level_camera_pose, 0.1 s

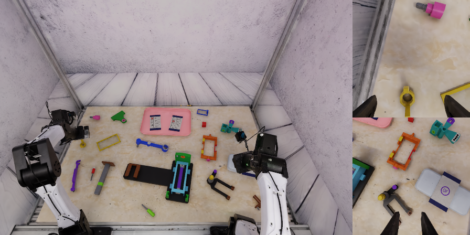R 257 697 380, -14 82 55, 97 -1 26, 26. L -529 815 595, -10 85 52, 98 -1 21, 86. Camera 892, 0 75 66, 100 0 0
R564674345486582555597499526026 L368704399490585552598499521086

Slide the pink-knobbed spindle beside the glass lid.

R564674345486582555597500526026 L369702408496582558599498510086
